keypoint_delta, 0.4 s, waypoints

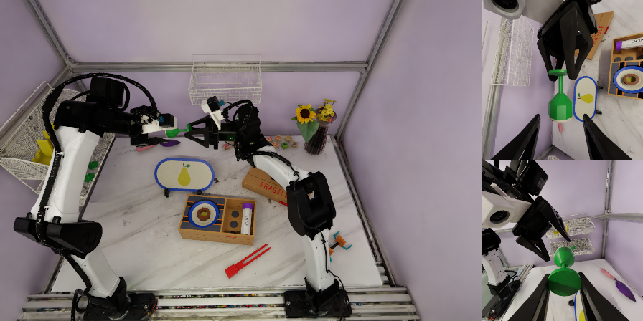R -155 518 540, -100 -7 -2, -3 13 99, 39. L -228 500 523, 53 68 51, 4 58 -81, 57. Camera 881, 0 77 63, 100 0 0

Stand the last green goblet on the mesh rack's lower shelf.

R500500500500501511500499491 L518522519498496506498505494
